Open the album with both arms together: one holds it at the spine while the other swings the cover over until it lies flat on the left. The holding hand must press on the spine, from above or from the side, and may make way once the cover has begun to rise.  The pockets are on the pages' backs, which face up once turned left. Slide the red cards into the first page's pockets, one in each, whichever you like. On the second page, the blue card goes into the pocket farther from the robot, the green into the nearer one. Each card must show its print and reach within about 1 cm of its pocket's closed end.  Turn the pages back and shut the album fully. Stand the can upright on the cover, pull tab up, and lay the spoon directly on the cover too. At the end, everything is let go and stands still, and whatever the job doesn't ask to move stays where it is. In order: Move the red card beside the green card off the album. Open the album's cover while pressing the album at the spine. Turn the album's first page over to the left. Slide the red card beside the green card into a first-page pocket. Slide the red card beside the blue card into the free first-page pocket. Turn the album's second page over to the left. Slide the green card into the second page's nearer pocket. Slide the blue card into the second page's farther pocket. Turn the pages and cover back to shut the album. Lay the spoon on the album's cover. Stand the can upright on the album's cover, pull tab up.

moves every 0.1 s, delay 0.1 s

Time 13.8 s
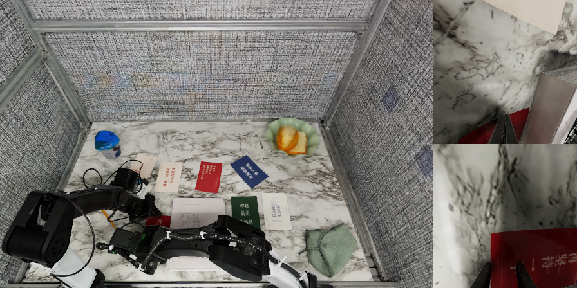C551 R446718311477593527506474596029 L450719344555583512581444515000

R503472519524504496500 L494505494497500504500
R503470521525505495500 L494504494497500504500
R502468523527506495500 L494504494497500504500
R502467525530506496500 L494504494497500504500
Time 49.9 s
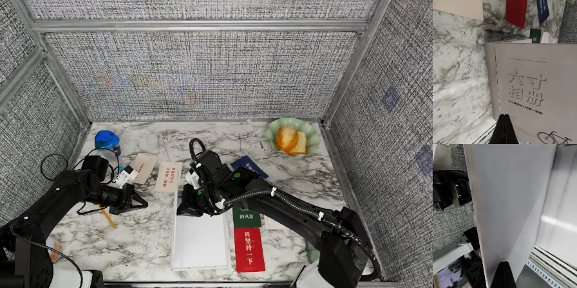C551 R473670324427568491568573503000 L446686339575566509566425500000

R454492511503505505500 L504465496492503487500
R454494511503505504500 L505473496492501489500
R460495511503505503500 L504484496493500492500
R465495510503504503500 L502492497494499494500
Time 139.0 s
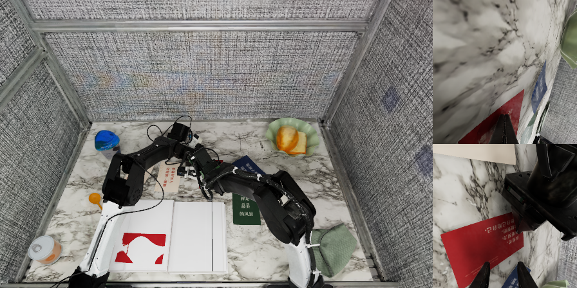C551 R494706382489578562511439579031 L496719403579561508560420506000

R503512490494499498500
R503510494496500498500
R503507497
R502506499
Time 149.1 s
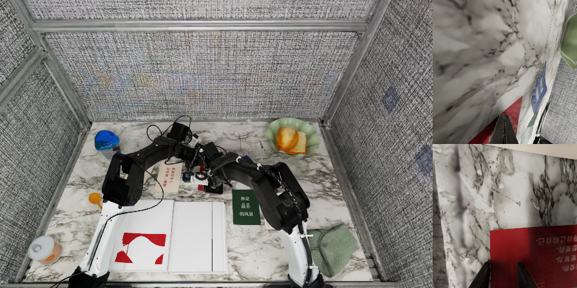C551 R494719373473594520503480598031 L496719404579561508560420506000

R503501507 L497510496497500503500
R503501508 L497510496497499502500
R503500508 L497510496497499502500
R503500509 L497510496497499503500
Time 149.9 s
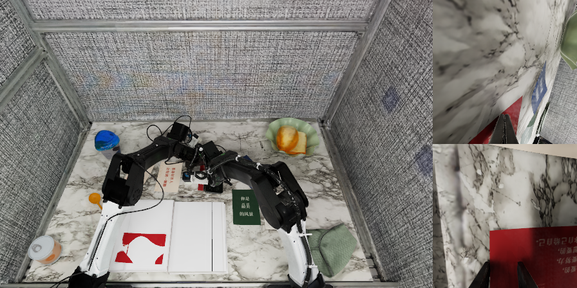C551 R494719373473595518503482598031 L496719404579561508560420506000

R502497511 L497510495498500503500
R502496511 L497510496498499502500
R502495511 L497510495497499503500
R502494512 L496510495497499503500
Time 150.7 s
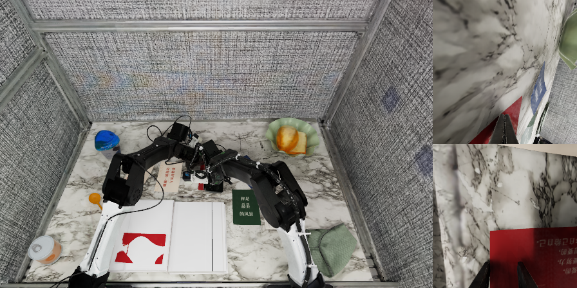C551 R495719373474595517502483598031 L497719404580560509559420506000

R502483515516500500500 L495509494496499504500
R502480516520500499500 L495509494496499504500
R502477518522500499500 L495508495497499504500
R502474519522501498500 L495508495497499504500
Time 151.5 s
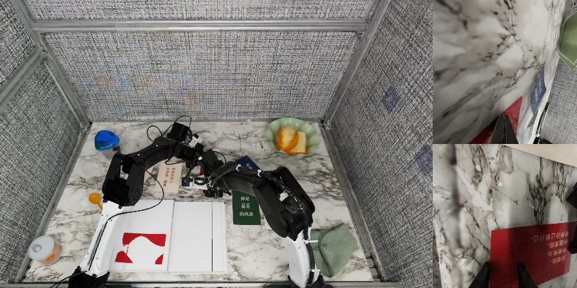C551 R495718373477590536500463593031 L497719404580559509559420505000

R501464524523505495500 L495507494497499504500
R500465524520504498500 L495507494496499504500
R500465524517504500500 L495507494496499504500
R500465524514503502500 L495507494496500504500
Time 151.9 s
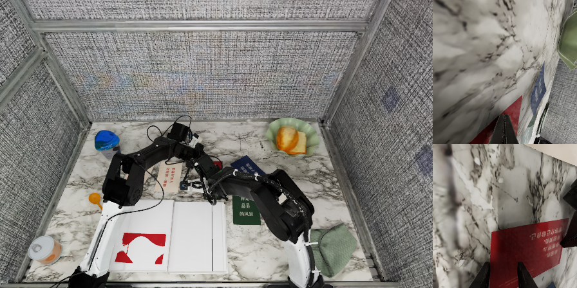C551 R495718373483588545498454589031 L497719404580559509559420505000

R500466524513503503500 L495507494496500504500
R499466524513503503500 L495507494496500504500
R498466523513502504500 L495507493496500503500
R498467522512502504500 L496507493496500503500
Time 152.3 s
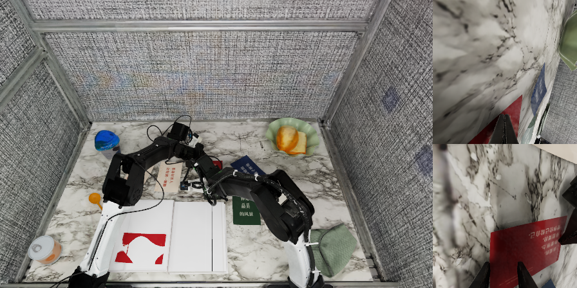C551 R496717374485587547498452588031 L496719405579560510560420505000

R497471521511502504500 L496507493496500502500
R497478519509502504500 L496508492496500502500
R497486516507502503500 L496508491495500502500
R496490513505502503500 L496509489494500502500
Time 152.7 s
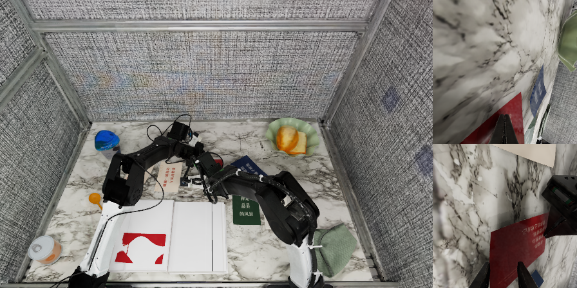C551 R496712376484584552499447585031 L496719406579560511560420504000

R496492510504501502500 L496510487493501502500
R496493509503501502500 L496509487492501502500
R496494508503501502500 L496510486492501502500
R497496506 L496510485492501502500
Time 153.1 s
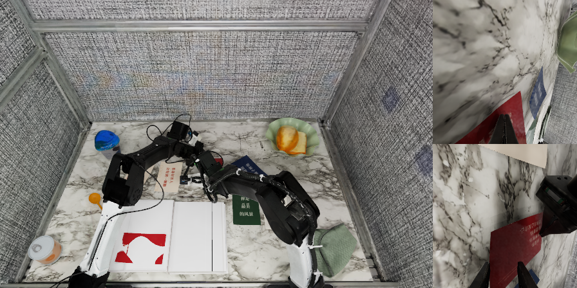C551 R496710378483582554500445584031 L496718407579560513560420503000

R499499503 L497511484491501502500
R499499503 L497511483491501502500
R499500502 L497511483491501502500
L497511483491501502500
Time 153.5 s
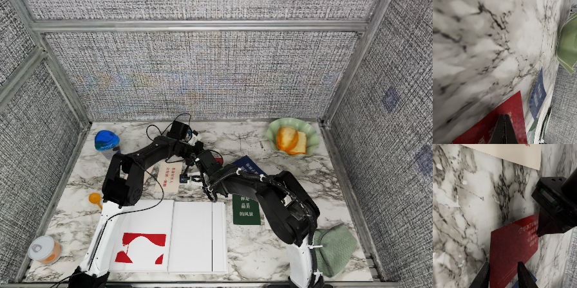C551 R495710379483582555501444583031 L496718407579560514560420502000

L497511482491502502500
L497511482490502502500
R500502500 L497511482490502502500
R500502500 L497511482490502502500
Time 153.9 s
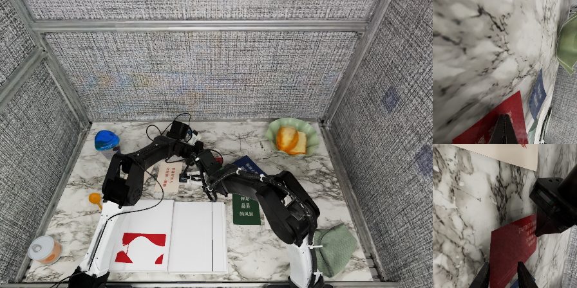C551 R495709379483581556501443582031 L496718408579560514561420502000

R501504498 L497512481490502502500
R502505498 L498512481490502501500
R500500500500500500500 L500500500500500500500
hold
hold
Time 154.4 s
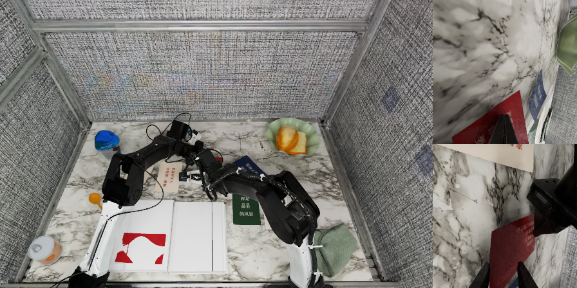C551 R495708380482580557502442581031 L496718408578560515561421501000

R500503496 L500501496
R500505493497499499500 L500502494497501499500
R500506493497499499500 L500502494497501499500
R500506493497499499500 L500502494497501499500
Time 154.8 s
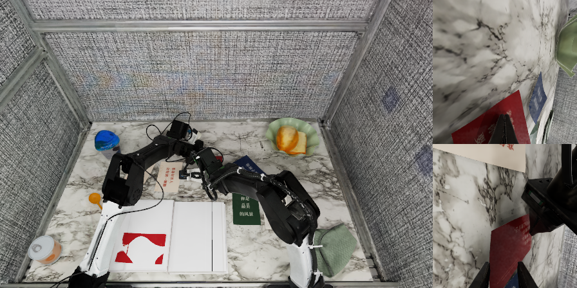C551 R495707382482579559503440580031 L496718409578561517561421500000

R501504495503501495500 L500503492497501499500
R502502497509503492500 L500505491497501499500
R502500499514505490500 L500504491496501499500
R502500500517506490500 L500504490496501500500
R502498502518507490500 L500504490495501500500
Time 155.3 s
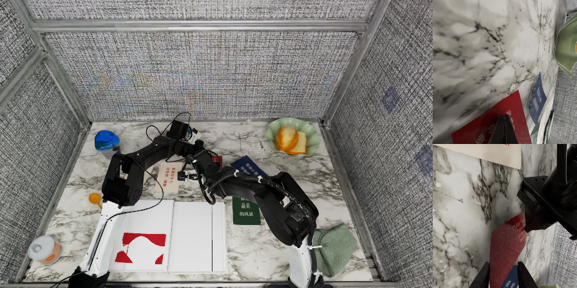C551 R495706382488574567502433574031 L496717410578560518561421499000

R502497504518507491500 L500504489495501500500
R503500503513505493500 L499504489494501500500
R504505502510504493500 L499505488494501501500
R504510501508504492500 L499506487493501501500
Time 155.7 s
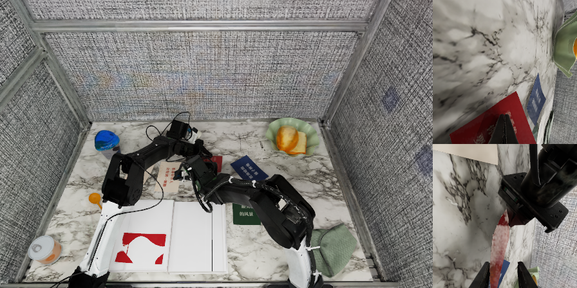C551 R494702384497561579504421561031 L496717410579559519560420498000

R503512501507504492500 L499506487493501501500
R503511502506504493500 L499505487493501501500
R503511501504502494500 L499506486493502501500
R502510500502500495500 L499506486493502501500
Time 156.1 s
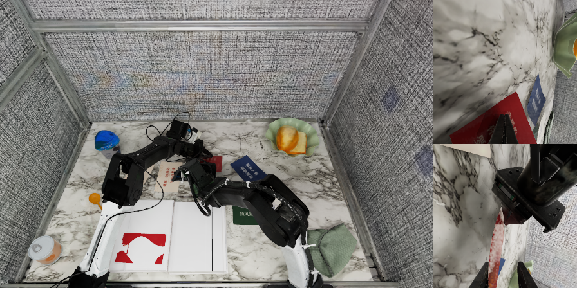C551 R495703386503554584503416554031 L496717410578559519561420498000

R501510498501499496500 L499506486493502501500
R501510497500499497500 L499506486493502501500
R501511496499499497500 L499506486493502500500
R501511496499499497500 L499506486493502500500
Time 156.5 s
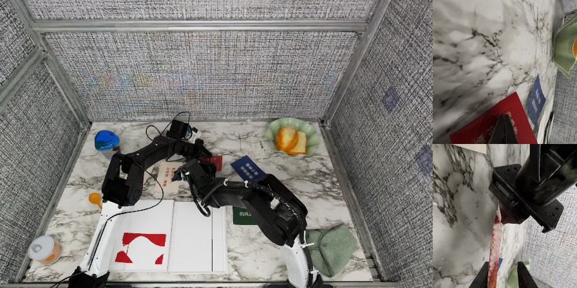C551 R495702387505552585502415552031 L496717411578559519561420498000

R501511496499499497500 L499506486493502500500
R501511496498499498500 L499506486493502501500
R501510495498499498500 L499506486493502500500
R500509495497499498500 L499505486493502500500
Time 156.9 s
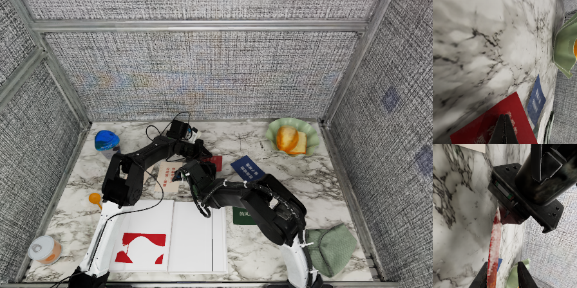C551 R495703387505551586502414551031 L496717411578559519561421498000

R500509495497499498500 L499506486493502500500
R500508495497499498500 L499506486493502500500
R500507495497499498500 L499505486493502500500
R501507495497499498500 L499505487493502500500
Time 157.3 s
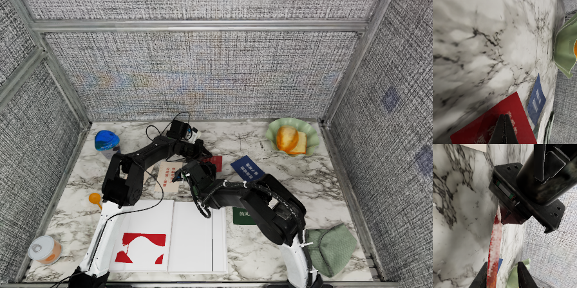C551 R495703387505551586502414551031 L496717410578559519561421499000

R501506496497499498500 L499505486493502500500
R501506496497499498500 L499505487493502500500
R500504497 L500505487494502500500
R500503498 L500504487494502500500
R500502499 L500504487494502500500
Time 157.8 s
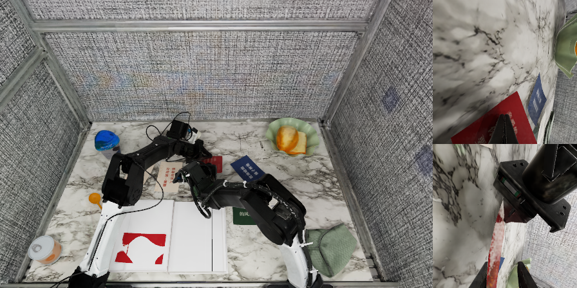C551 R496705387506552585500415552031 L496717410578560519561421499000

L500504488494502500500
L500504488494502500500
L500504488494502500500
L500504488494502500500
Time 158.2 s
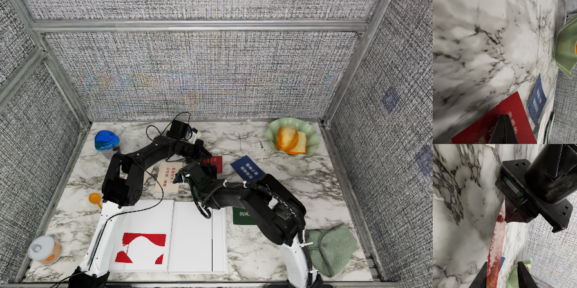C551 R496705386506553585500415553031 L496717410578560519561421499000

L500504488494502500500
L500504488494502500500
L500504488494502500500
L500504488494502500500
L500504488494502500500
R499497502501501501500 L500503488494502500500
R499497504502501502500 L500503488494502500500
R499497504503501502488 L500502488494502500500
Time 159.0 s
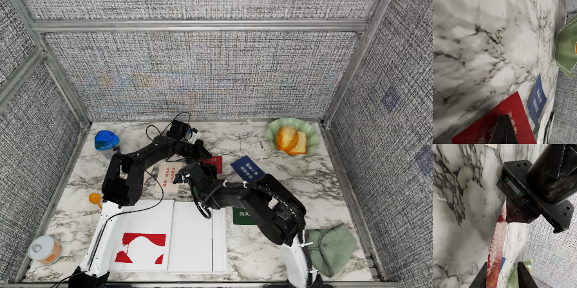C551 R496705386506553584500415553031 L496717410578560518561421499000

R498498505505501502488 L500501488494502500500
R497500503506501502482 L499500488494502500500
R497501502507501502488 L499498487494502500500
R499498503507501502488 L496489484494502500500
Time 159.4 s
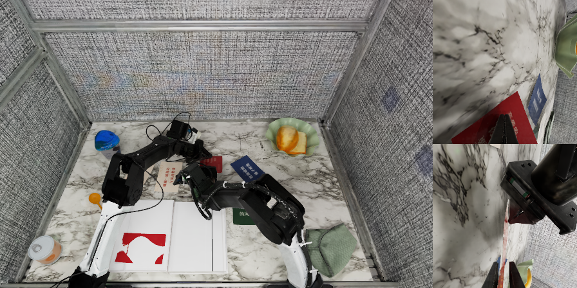C551 R496707386505553585499415553009 L496717410578560518561421499000

R499495504507502502500 L494480481494502499500
R499495504505501501500 L490469475494502499500
R499499502 L488458472495503498500
R501498503 L480453471496503497500
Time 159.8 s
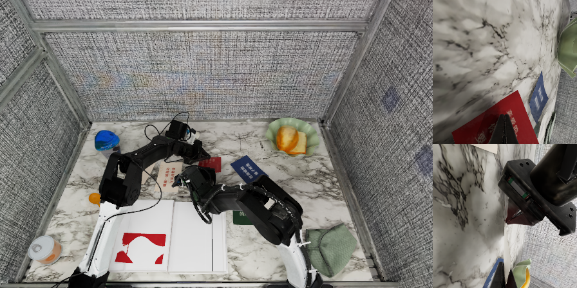C551 R495707385505549587500413549001 L494716408576563519564423502000

R502496504502501501500 L475451475498503496500
R502495504 L476453481500504495500
R502491504503501501500 L477455487501504493500
R502488504504501501500 L482456491503504492500
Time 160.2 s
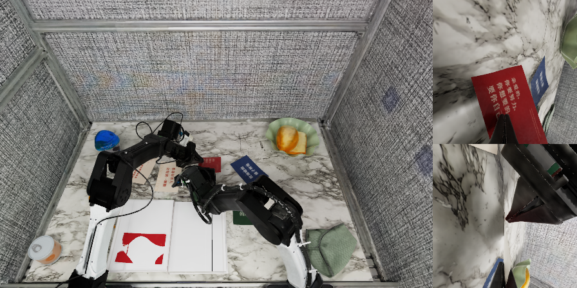C551 R494707385504549587500413549001 L486712400573567514567426507000

R502486504504501501500 L486455492504504492500
R502484504505502501500 L489455493505503492500
R502483504505502502500 L495449499509504490500
R502482503505502502500 L499438509514503488500
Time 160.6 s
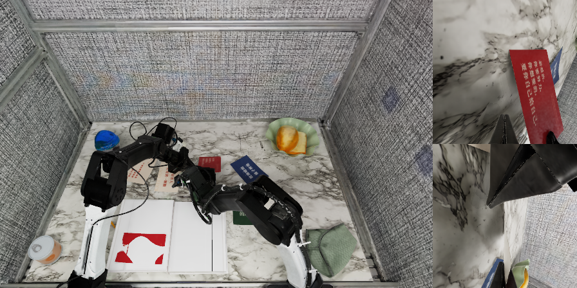C551 R494706386504548588499412548001 L479717393570571506570430515000

R502483503504502502500 L502430518518503487500
R503484502504502501500 L504428521519502486500
R503484502504502501500 L507430522519503486500
R503483502504502501500 L505432520518502486500
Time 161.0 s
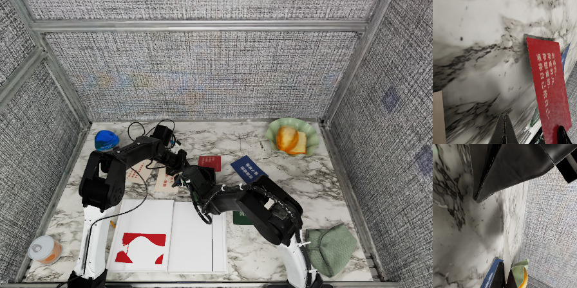C551 R494706386504547588499412547001 L477717391569572504570431516000

R502482502504502502500 L503432519518502486500
R502481502504502502500 L501431518518502486500
R502482502504501502500 L502430519518502486500
R501484502504501502500 L505431520519503486500
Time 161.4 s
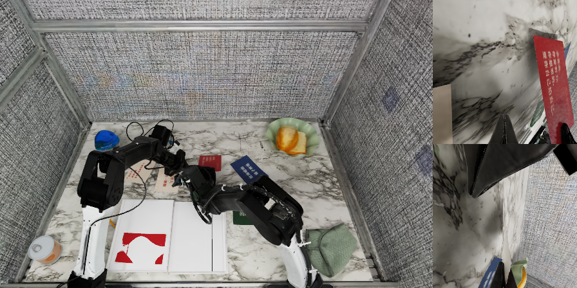C551 R495705386505546588499411546001 L476716390569572504571431516000

R501485501503501502500 L507432520519503486500
R501486501503501502500 L508433519518503486500
R501486501503501502500 L508433519518503486500
R501488501503501501500 L508433519518502486500
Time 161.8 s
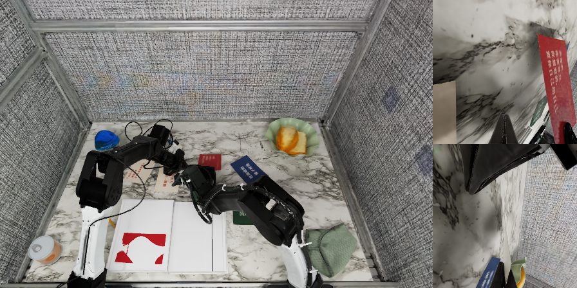C551 R495703386505545589500411545001 L475715390569572505571431515000

R501493501 L508437519517502486500
R501498500 L508447516515502488500
L508464511510502491500
L507481506506502495500
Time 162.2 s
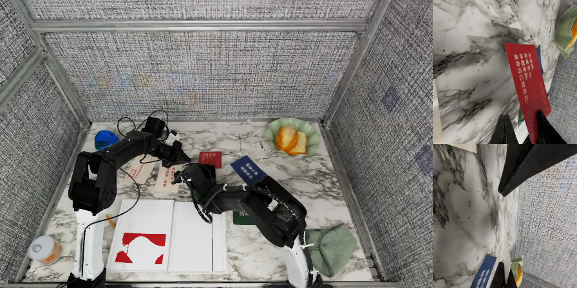C551 R495701386505543590501410543001 L476702394575565512564424507000

L504492504503501497500
L502496502
L501498502
hold
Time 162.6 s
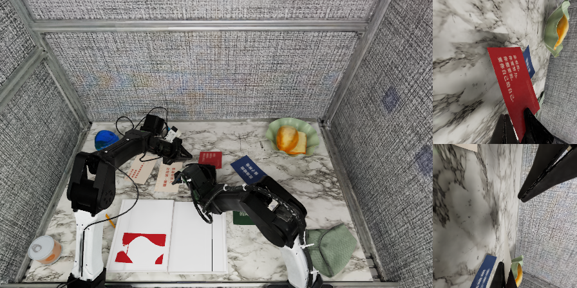C551 R495701386505543590501410543001 L477699395578561513561421503000

hold
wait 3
R499488496500496501500 L485494486499500506500
R499477491501491501500 L469487473498501511500
R497461481502480503500 L447484453496501518500
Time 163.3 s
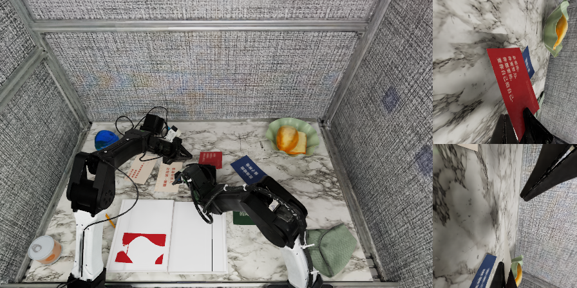C551 R496700386505543590500410543001 L476698395577562513562422502000

R493451475503471504500 L430488438495501524500
R490454471504465505500 L421502428492502528500
R486462471504462505500 L420513423489503530500
R483477469503460503500 L420522421488504531500
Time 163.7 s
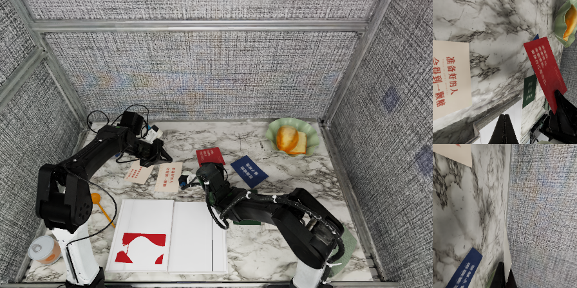C551 R498685377482539590494408539001 L458687380565574516575434501000

R482487466503459502500 L420524418487504531500
R481492464503458503500 L419525417487505531500
R481493462504457504500 L420524419488505531500
R481494460505456505500 L429526427488505528500
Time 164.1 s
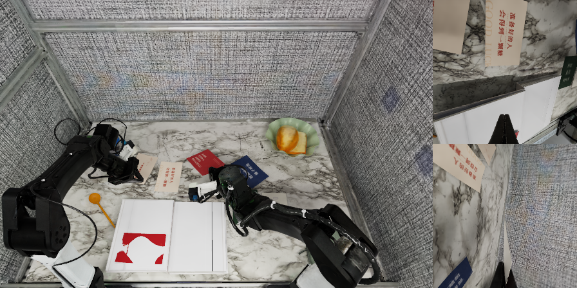C551 R498680368451536579484407533001 L434689359543590511590457504000

R481496458505456505500 L438529434488505525500
R481500456505455505500 L453528448489505519500
R482502454505455505500 L464527458490505515500
R484508452505455505500 L478520471491504510500
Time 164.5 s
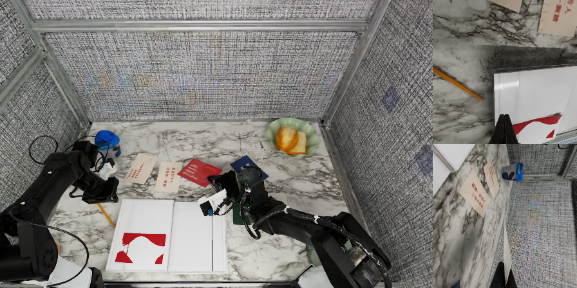C551 R496680359425531558478405523001 L417694344523597507597477505000

R486514451505454505500 L487515479492503507500
R488523454504458505500 L493511485493502504500
R490531457502461504500 L495510486493501503500
R493535461501467504500 L496510486493501502500
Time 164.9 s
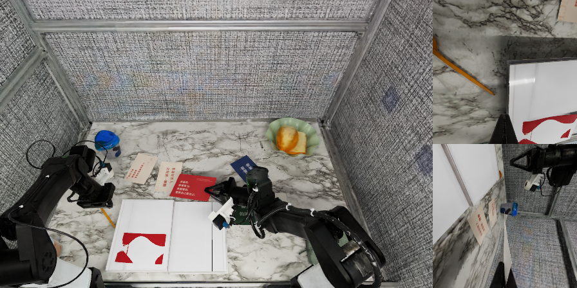C551 R494684349407526528476403509001 L413696341518598505598482503000

R495533467502472504500 L496510486493501502500
R497530474502478503500 L497509487494500501500
R498527480501483503500 L498507490495500501500
R499517485500488503500 L500504494496500500500
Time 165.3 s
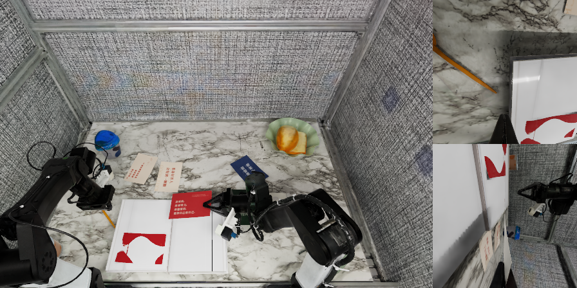C551 R492694341403523506477403502001 L413697339517599502599483502000

R500512489499492502500 L501502497
R501507491498494501500 L501502498
R501507493497495500500
R501509493496496499500
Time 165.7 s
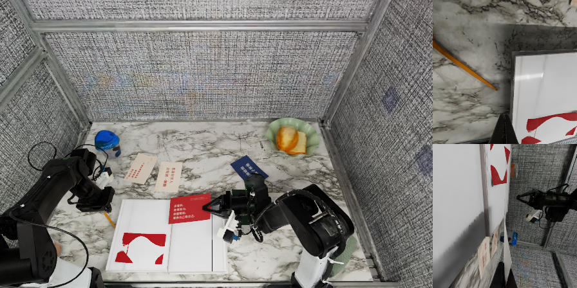C551 R492695340402521502479402497001 L412698338517599500599483503000

R501509494495496499500
R501509495495497499500
R501508496495498499500
R500505498497499499500
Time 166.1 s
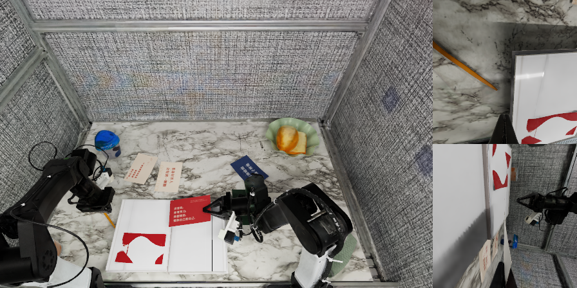C551 R492697338402521499479402498001 L412698338517599499599483503000

hold
hold
hold
hold
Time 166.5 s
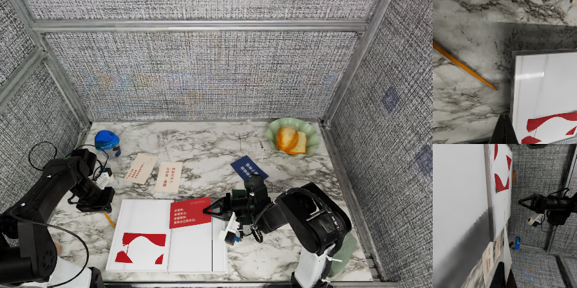C551 R492697338402522497478402500001 L412698338517599499599483503000

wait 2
R499499501
R498500502 L498507501501500492500
R497502502500502500500 L495514502502500484500
R496504502500503500500 L495522502502500477500
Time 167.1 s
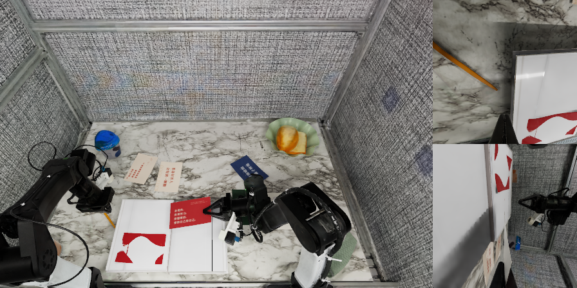C551 R492698338402522497478402500001 L411699337519598499598481504000

R495504502501504500500 L500527501502502473500
R495503502501505500500 L507527502504504471500
R495504501501505500500 L510525503505504470500
R496505500500505500500 L514522504506503472500
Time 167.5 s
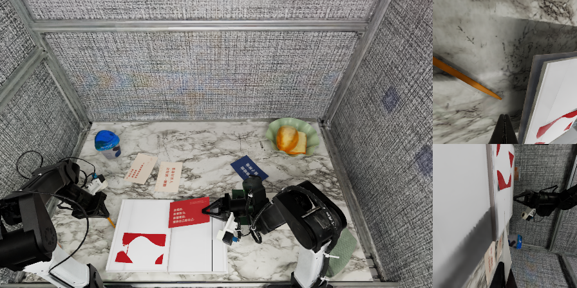C551 R491699339402522499478402501001 L408708337542591497591459507000

R496506500500505500500 L516519504506502474500
R497504500500504501500 L515510503506502481500
R498505500500503501500 L517504503506501488500
R499506500 L519499503505500493500
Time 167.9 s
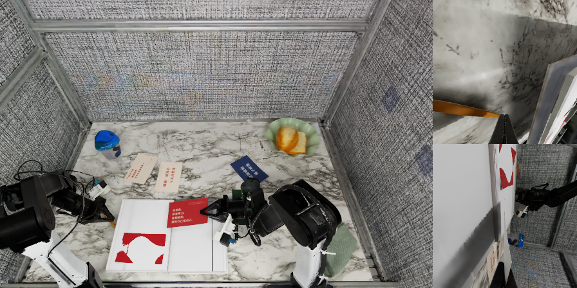C551 R490701339403522502478403502001 L410715337559580498580441505000

R498507499 L520499501503500495500
R498506499 L519498501503500496500
R498504499 L517496502503499497500
R499504499 L515495502502498497500
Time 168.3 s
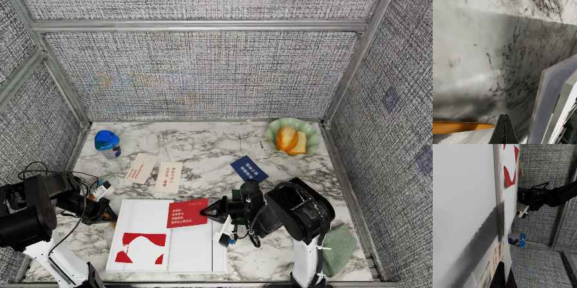C551 R489703339402522502478402502001 L414716337562579498579438503000

R499504498 L513493502502498497500
R499505499 L512493502502498497500
R498504498 L511494501502498497500
R496504498 L510494500502498497500
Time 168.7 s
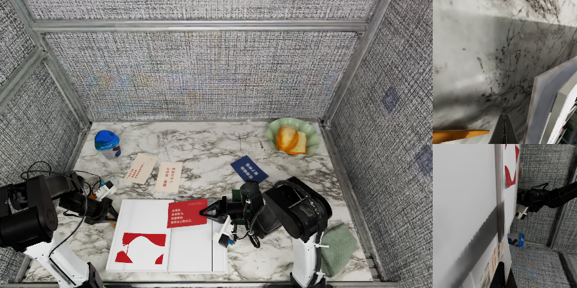C551 R489704339402521502479402500001 L416716338562579499579438503000

R497504498 L508494500502498497500
R498504499499502499500 L507493500502499497500
R500504500499503499500 L507493500502499497500
R500504500499503499500 L507493500502499497500
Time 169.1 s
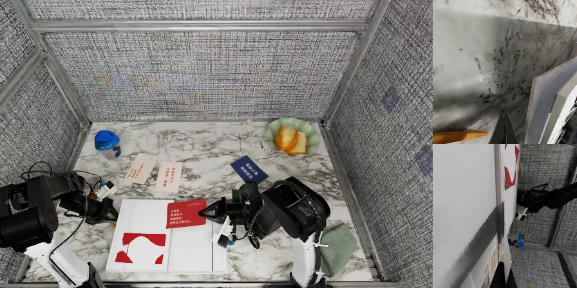C551 R488704339402521502479402500001 L416716338562579499579438503000

R500504500498502499500 L507494500502499498500
R500503499 L505497500
R500503499 L502499500
R501503499
